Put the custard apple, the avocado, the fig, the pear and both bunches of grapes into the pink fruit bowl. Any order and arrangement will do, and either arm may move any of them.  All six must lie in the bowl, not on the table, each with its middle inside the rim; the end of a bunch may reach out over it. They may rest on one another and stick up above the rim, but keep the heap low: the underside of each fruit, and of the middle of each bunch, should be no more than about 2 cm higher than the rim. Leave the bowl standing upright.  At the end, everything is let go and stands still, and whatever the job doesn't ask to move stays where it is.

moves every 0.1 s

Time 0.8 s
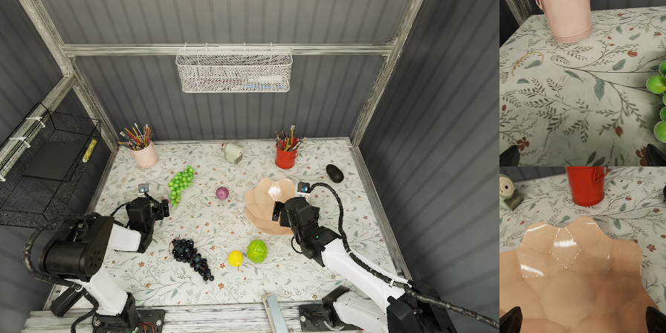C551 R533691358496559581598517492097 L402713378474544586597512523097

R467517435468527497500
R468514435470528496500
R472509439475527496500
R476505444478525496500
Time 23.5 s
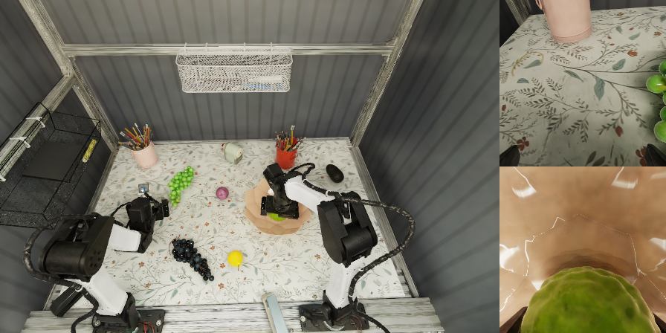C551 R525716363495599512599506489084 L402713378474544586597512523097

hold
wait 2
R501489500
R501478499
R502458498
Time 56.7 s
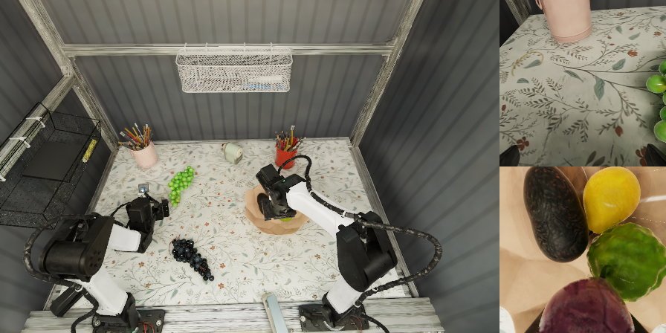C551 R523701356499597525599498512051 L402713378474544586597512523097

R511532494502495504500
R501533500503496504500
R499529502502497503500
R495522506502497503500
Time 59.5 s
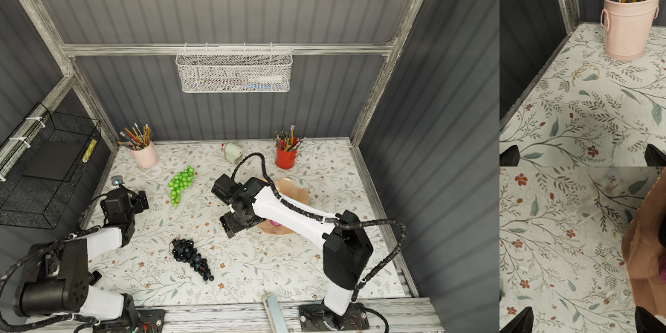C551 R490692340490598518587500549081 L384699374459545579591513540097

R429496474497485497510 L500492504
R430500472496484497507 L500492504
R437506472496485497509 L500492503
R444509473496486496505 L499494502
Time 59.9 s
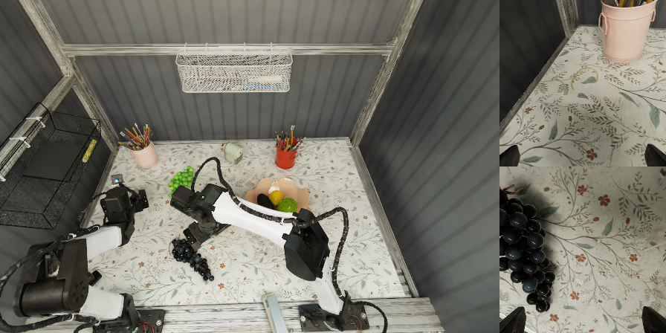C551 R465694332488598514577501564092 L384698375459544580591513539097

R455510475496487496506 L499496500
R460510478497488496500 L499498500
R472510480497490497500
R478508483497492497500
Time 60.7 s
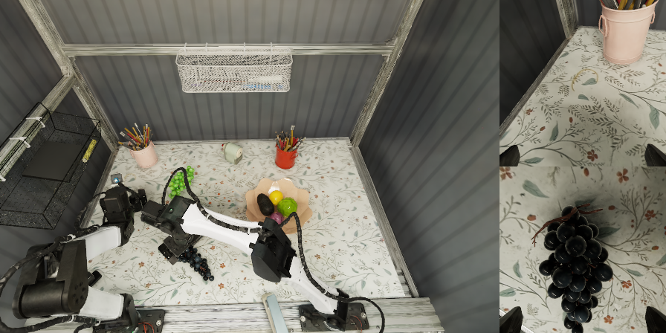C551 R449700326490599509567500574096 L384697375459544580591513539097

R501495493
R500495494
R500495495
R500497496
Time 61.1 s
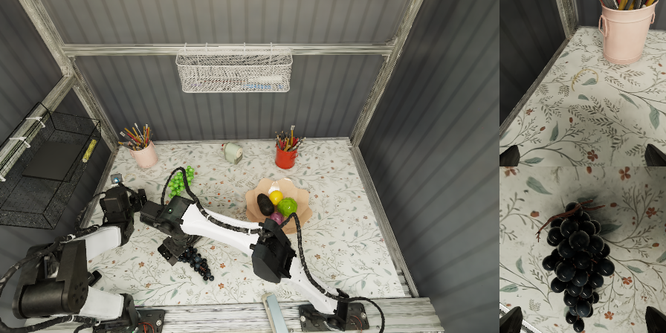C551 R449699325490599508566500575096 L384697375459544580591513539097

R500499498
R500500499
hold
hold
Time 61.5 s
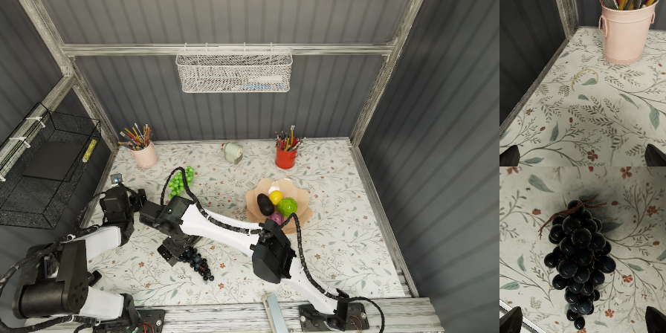C551 R449699325490599508566500575096 L384697375459544580591513539097

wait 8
R496511503
R492522505
R489537506
R489547507500501500500
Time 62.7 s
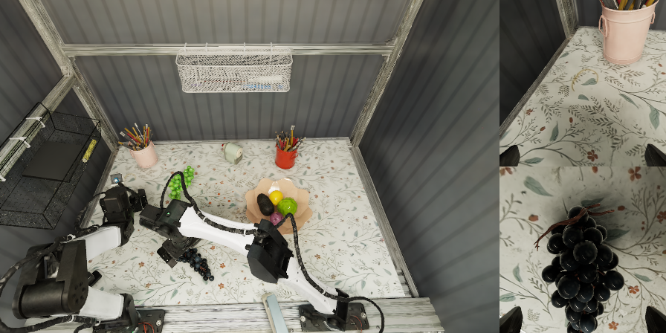C551 R448706325491599508566500575096 L384697375459544580591513539097

R491546507
R491541507
R491529507502501504495
R491522508502501504495
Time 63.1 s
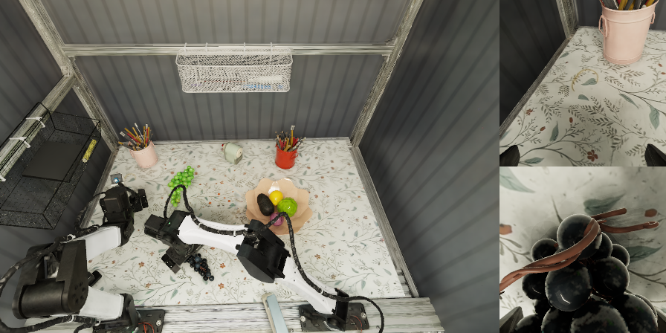C551 R447719325493599507566499575094 L384697375459544580591513539097

R493512507502501503494
R495506506501501502494
R499503504500501501494
R500501504500501501494
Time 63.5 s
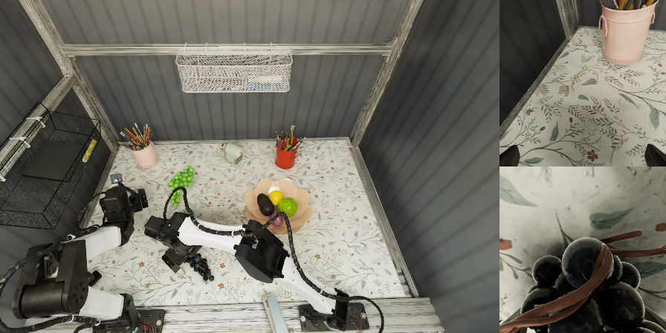C551 R445721326491599508566500575086 L384697375459544580591513539097

R501501504500501501494
R501501504500501500494
R502501503500501500494
R502501502500500500494
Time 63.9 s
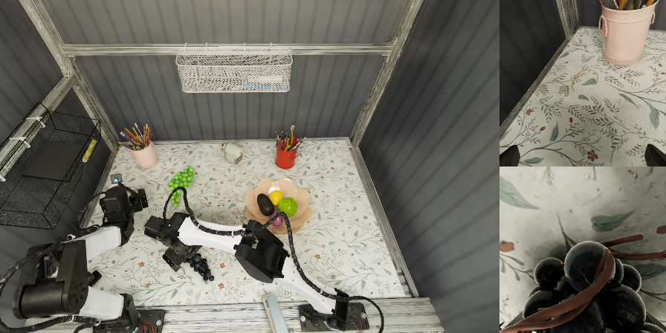C551 R444721326490599508566501575077 L384697375459544580591513539097

R501501501500500500494
R502501501500500500494
R502501501500500500494
R502501501500501499494
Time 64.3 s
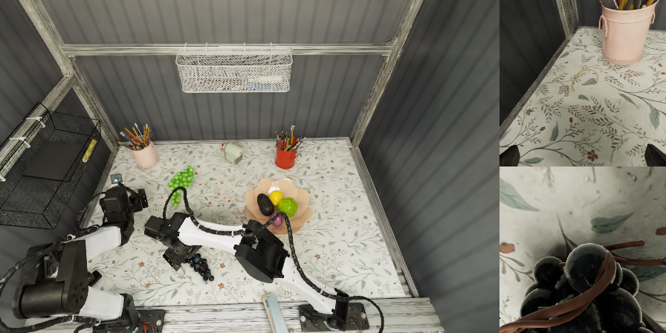C551 R444721326490599508566501575073 L384697375459544580591513539097

R502501501500500499495
R502501501500500499495
R502501500500500499507
R502501500
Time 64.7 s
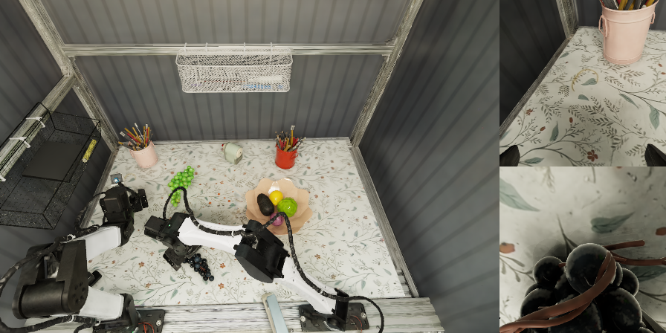C551 R444721326490599508566501575073 L384697375459544580591513539097

R502501500
R502501500
R502501500
R502501500
R502501500
R502501500
R502501500
R502501500
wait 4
R502491499
R503481499
R506463497
R507444497
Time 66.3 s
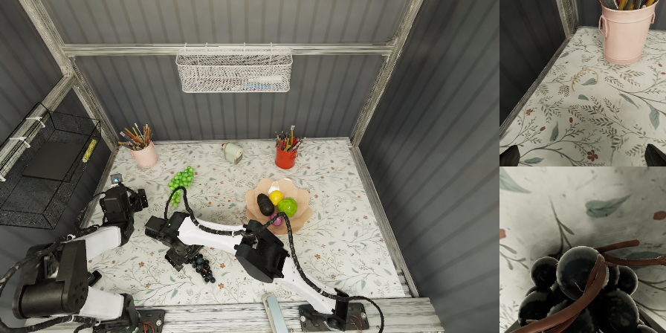C551 R447720325494600506566499575073 L384697375459544580591513539097

R505429497501500504500
R505420497502500506500
R506424496502500506500
R506428497503500507500
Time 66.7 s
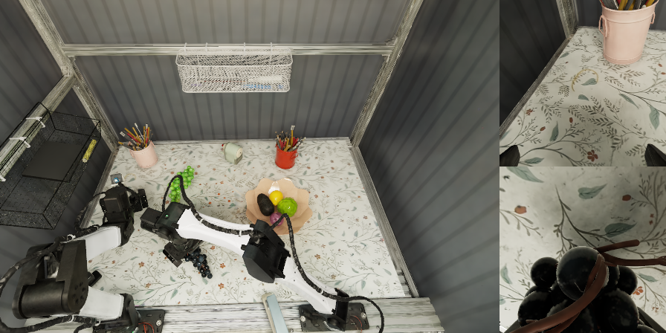C551 R449708324496600506566498575073 L384697375459544580591513539097

R504441497503500507500
R503452497502500506500
R499461499502500506500
R496466500503500507500
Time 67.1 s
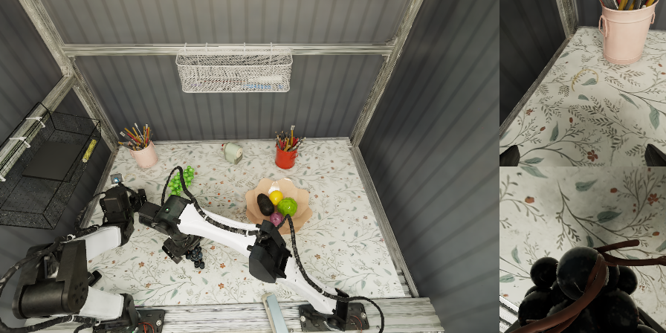C551 R451698324496600506566498575073 L384697375459544580591513539097

R495474500503500507500
R496478500502500506500
R495478500502500507500
R495478500503500507500
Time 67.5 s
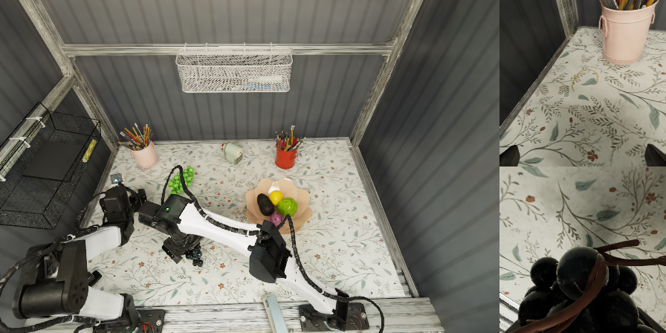C551 R451698324496600506566498575073 L384697375459544580591513539097

R494478500503500507500
R494480500502500506500
R495486501502500505500
R496494501
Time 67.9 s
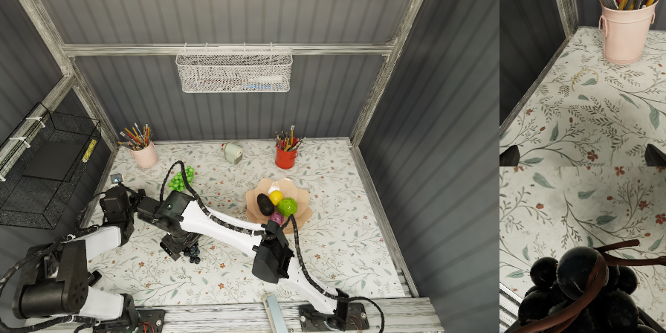C551 R451693324491599508566500575073 L384697375459544580591513539097

R498499500
hold
R500503500
R500504500
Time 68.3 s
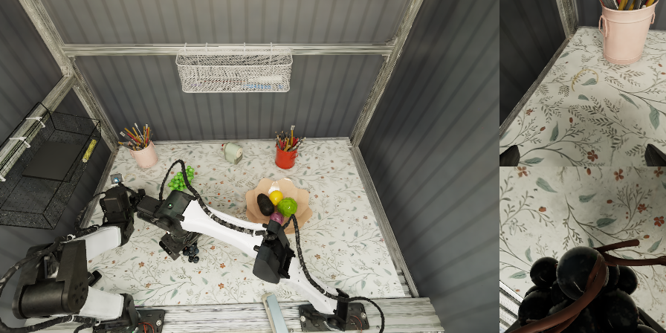C551 R450692324489599508566501575073 L384697375459544580591513539097

R501503500
R500502500
hold
hold
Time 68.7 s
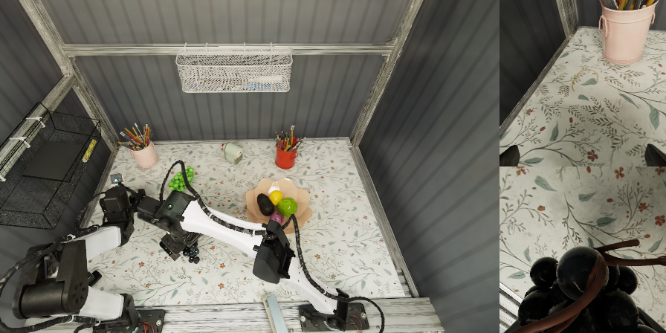C551 R450692324490599508566501575073 L384697375459544580591513539097

hold
R507493505
R515486509500499502500
R529474516
R540462524
R547456532501499503500
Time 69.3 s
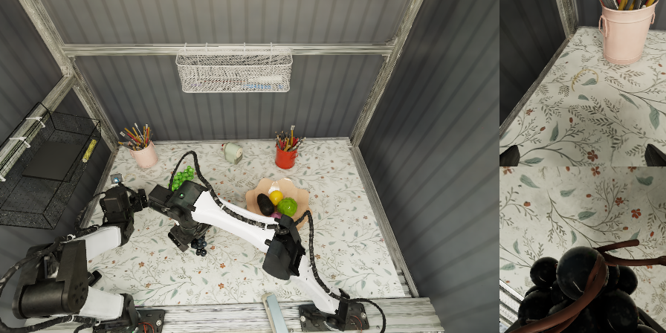C551 R458685330488599510568501573073 L384697375459544580591513539097

R555461532
R563474531499496498500
R565484530498495496500
R565494531496494496500
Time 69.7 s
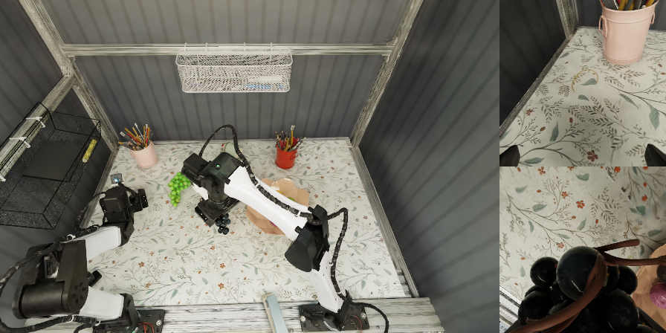C551 R478674343488599512571500571073 L384697375459544580591513539097

R563499532496493496500
R562502531496492497500
R562503531496492498500
R561502530497492500500
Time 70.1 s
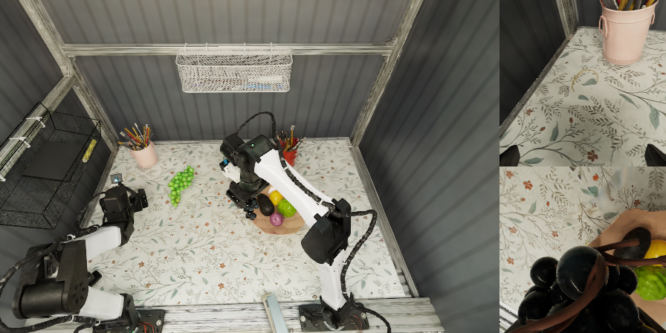C551 R500674356491599509571500570073 L384697375459544580591513539097

R560501531498492501500
R558501531498491501500
R556501533498491502500
R555503532499491502500
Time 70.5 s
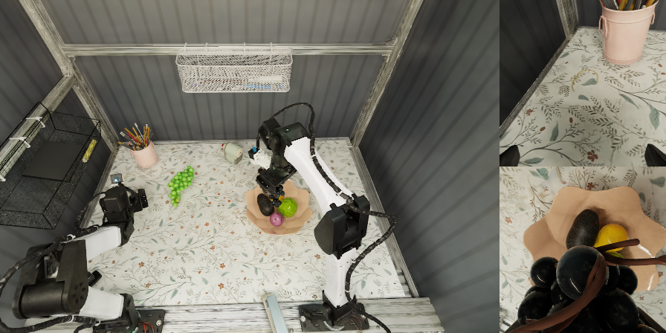C551 R522673368491599510572500570073 L384697375459544580591513539097

R553504533499491502500
R541518527497491501500
R530531522495491501500
R510544514494492501500
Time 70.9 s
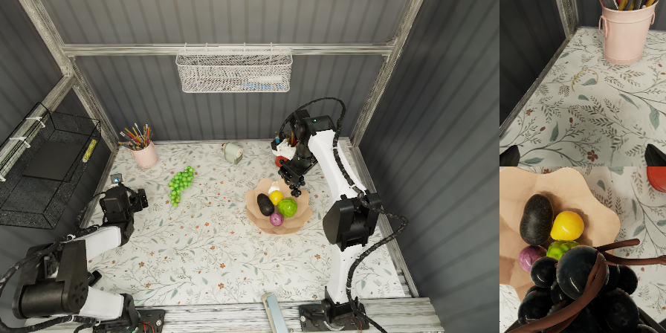C551 R538675377491599511571498571073 L384697375459544580591513539097

R495552510495492502500
R485556511496494503500
R481555514498495503500
R479550517499496503500
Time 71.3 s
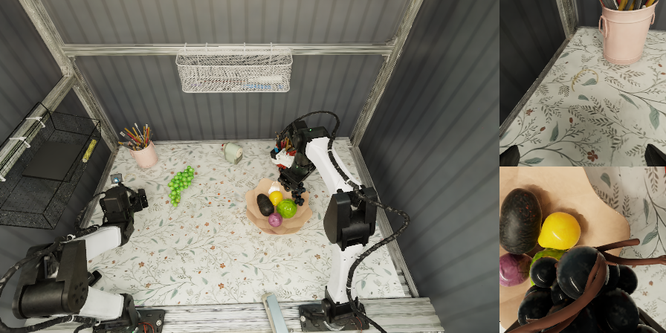C551 R537688379491599509569499573073 L384697375459544580591513539097

R478553514498496503500
R481548511497497503500
R485540508498498503500
R489528504497498502500
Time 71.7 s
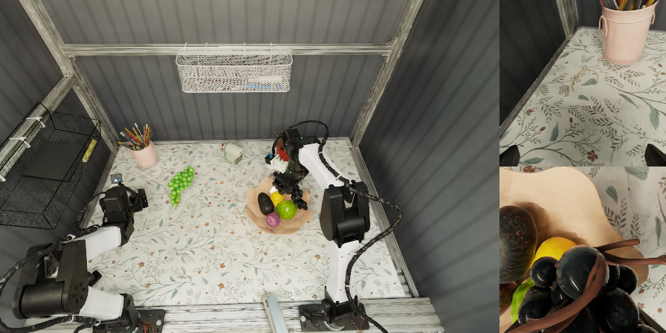C551 R534698383490599511567499574073 L384697375459544580591513539097

R491522500496498502500
R492519497495498502524
R492518496494498502524
R493518495494498501515
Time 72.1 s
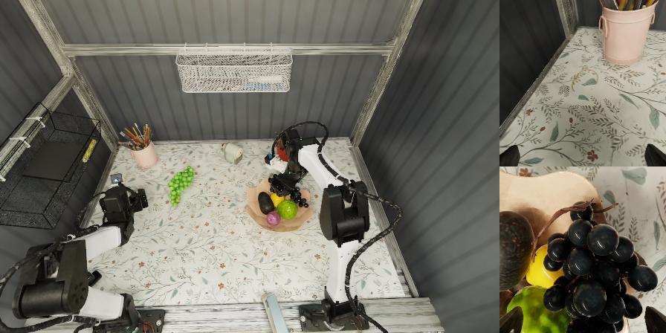C551 R534699384490599512567498574095 L384697375459544580591513539097

R493517495494498501500
R494515495495499501500
R496509496496499501500
R498503497
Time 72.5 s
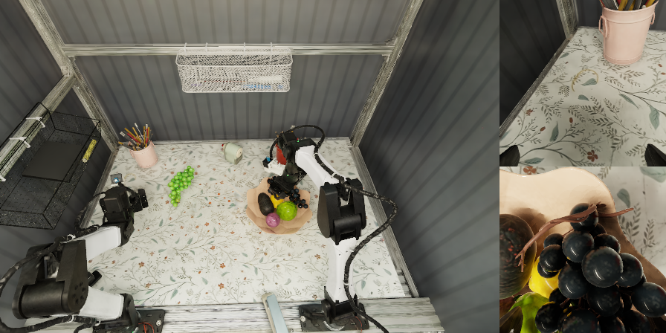C551 R532703383489599507566502575096 L384697375459544580591513539097

hold
hold
hold
hold
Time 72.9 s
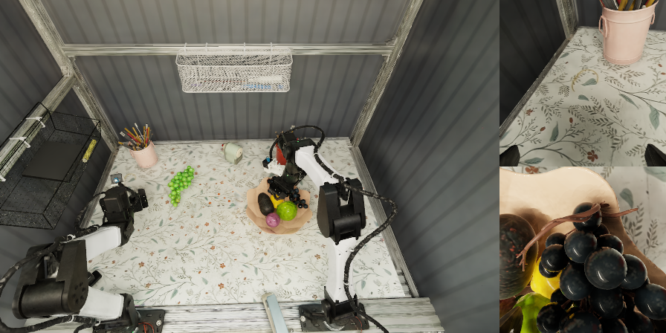C551 R532704383488599506566503575096 L384697375459544580591513539097

R501489499 L509498505495503499500
R502479499 L517495509490505498500
R506461498 L531493516481510496500
R509449495 L542495518473515495500
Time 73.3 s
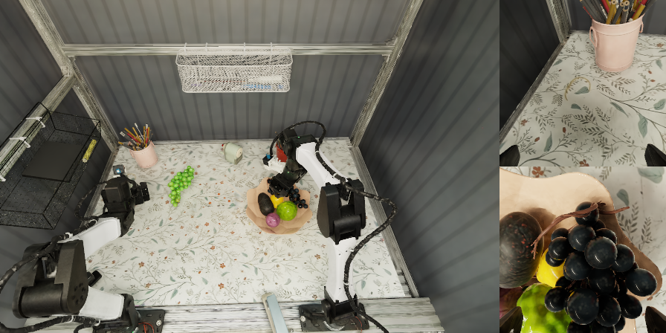C551 R532698383488599506566503575096 L388690381463548580593514534097

R525446480502500501500 L551505516464518493500
R540449466503500503500 L556521512456520492500
R556463454504500504500 L559540506449521492500
R563474451506499505500 L559549500446522493500
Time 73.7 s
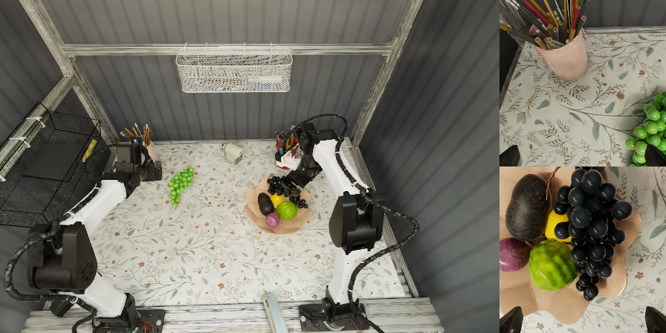C551 R544686373486599507568505573096 L404683395481569570598514513097

R556490456507498505500 L556551494448522493500
R547500465509496505500 L553549490450521494500
R537504475510495505500 L547547485453520494500
R532504480510495505500 L544544482456518495500
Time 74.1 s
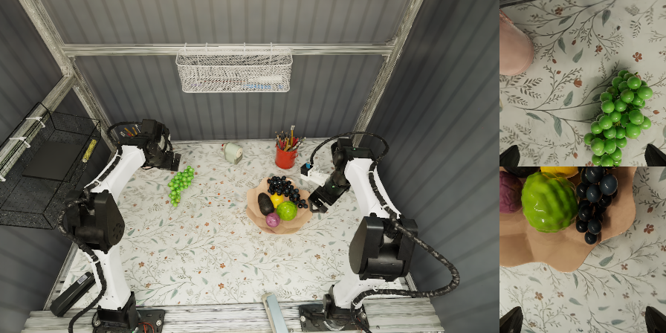C551 R560687359480598509569507572096 L419690405496589545599509490097

R525501486510495504500 L536540477461515495500
R521501489509495503500 L530537473465513496500
R512498495508495501500 L519531468472509498500
R506496499507496500500 L511525467477506499500
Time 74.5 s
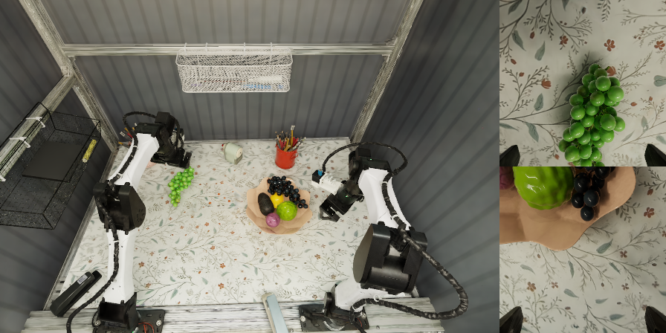C551 R567689355477597512568507573096 L427695406503596527598503479097

R501495502506496500500 L506522467481504500500
R500495501505498500500 L505518474485503499500
R500495500504498500500 L505519478487503499500
R501495500504499500500 L505519480488503499500
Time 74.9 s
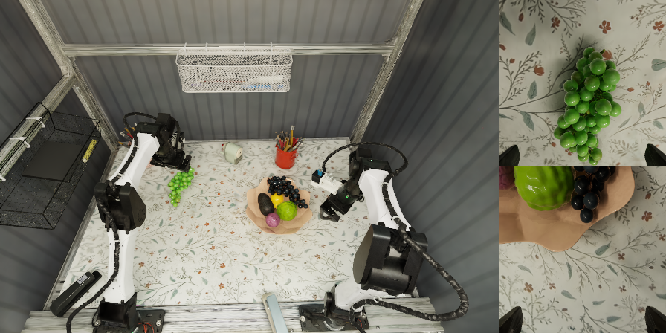C551 R566689355477596514566505575096 L427696403504598521597501477097

R501495500504499500500 L504518483489502500500
R501497500 L503516486491501500500
L502510491494501500500
L500502495
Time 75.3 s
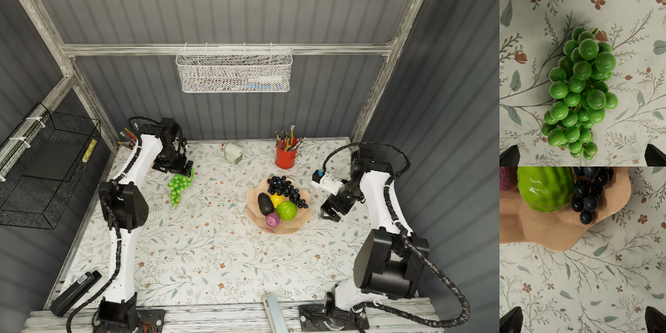C551 R566687355476596517566503575096 L428700399504599513597499476097

L499499498
hold
hold
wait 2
L500498501
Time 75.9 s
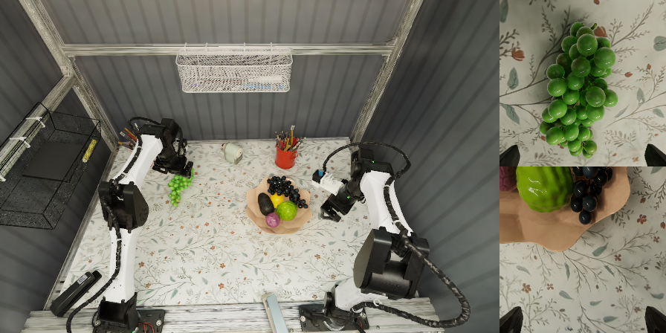C551 R567687355476596517566503575096 L428701398504599512597499475097

L500497501
L500497502
L500497502
L500497502
L500497502
L500497502
L500497501
L500497501
L500497502
L502507509501501500500
L505517516501503500500
L506534521500505500500
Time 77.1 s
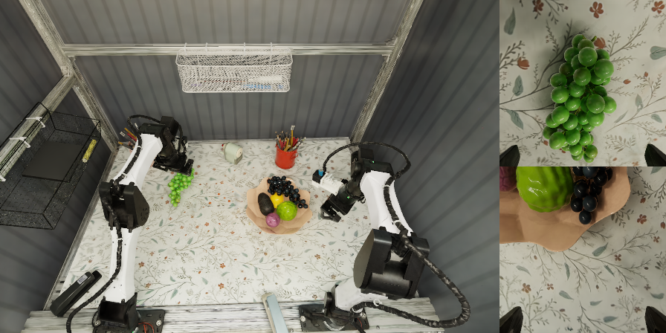C551 R567687355476596517566503575096 L429700402505599516597499474097

L507554521498506501500
L506561514496505501500
L506556511498504500500
L505545507499502500495
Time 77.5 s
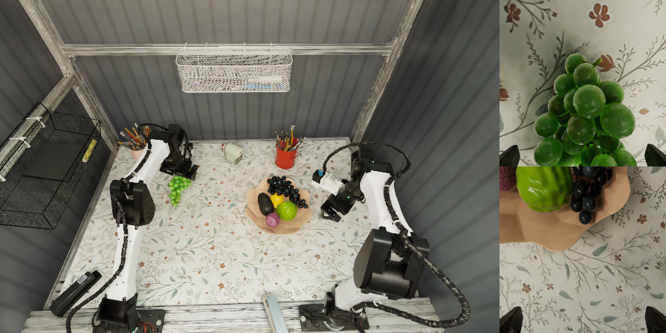C551 R567687355476596517566503575096 L430714406505599513596499471097

L504538506499502500495
L504527506500501500494
L503522503499501500494
L502520499497501500494
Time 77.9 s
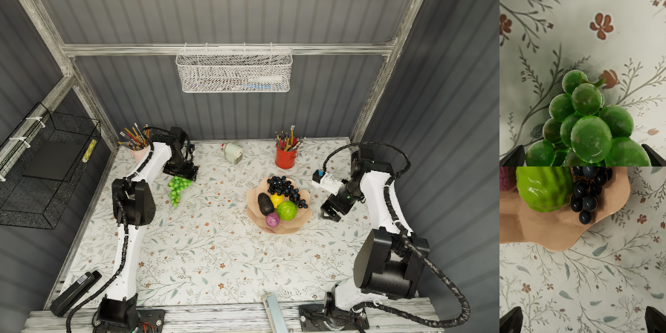C551 R567687355476596517566503575096 L431717408505599516595500470089

L501519496496501500494
L501519496496501500494
L501519496496501500494
L501517495496500500494
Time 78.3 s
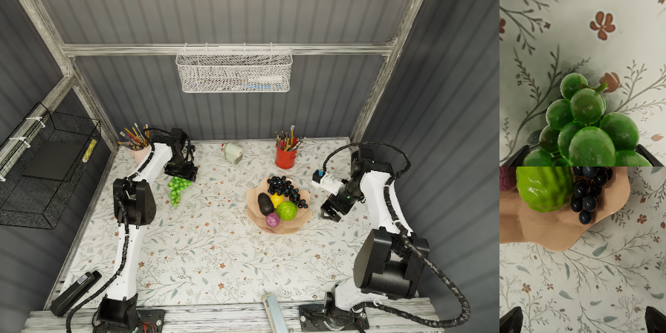C551 R567687355476596517566503575096 L431720408505599515595500470079

L501512496497500500494
L501505497499500500494
L501499500500500500494
L501499499500500500494
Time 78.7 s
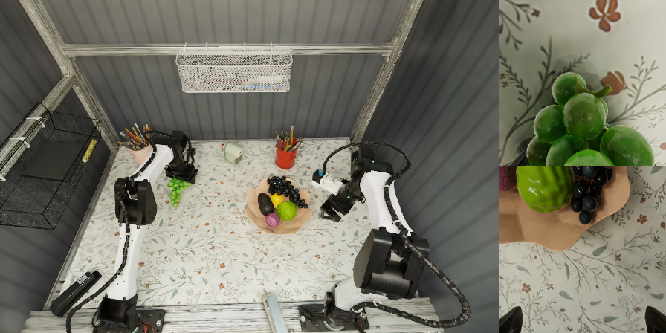C551 R567687355476596517566503575096 L431722407505599513595499470072

L501499499500500500494
L501499499500500500495
L500499499500500500495
L501499499500500500507
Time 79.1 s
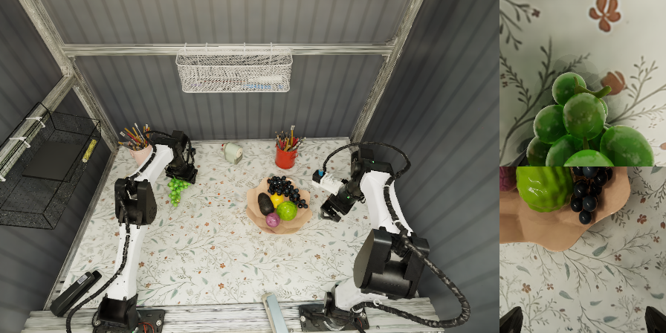C551 R567687355476596517566503575096 L431722407505599513595499470072

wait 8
L500489497
L500479496
L498461489
L497442485
